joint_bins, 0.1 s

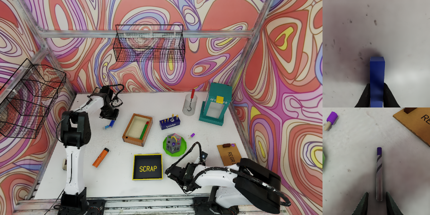R joints 61 74 22 -41 45 96, 168 -248 24, 59 -39 -71, -56 -83 0, 27. L joints -7 136 112 -55 2 7, 499 243 19, 18 -5 -98, -24 -97 0, 16. Camera -124 -49 874, 64 -2 -77, -3 -100 0

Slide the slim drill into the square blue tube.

128 129 127 130 128 128 80 128 128 128 128 128 128 0
